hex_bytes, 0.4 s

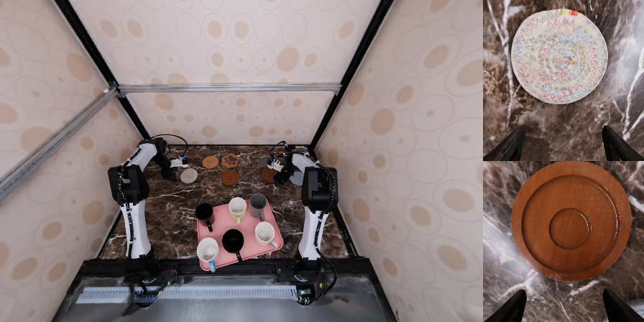R 229 766 500, -16 98 11, 67 2 75, 81. L -385 749 521, 21 98 0, 26 -5 -96, 78. Camera 798, 0 77 64, 100 0 0

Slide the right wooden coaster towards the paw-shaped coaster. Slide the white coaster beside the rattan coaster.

7EE8038938047F87FF2747D97FE91F7FE80280C2ED
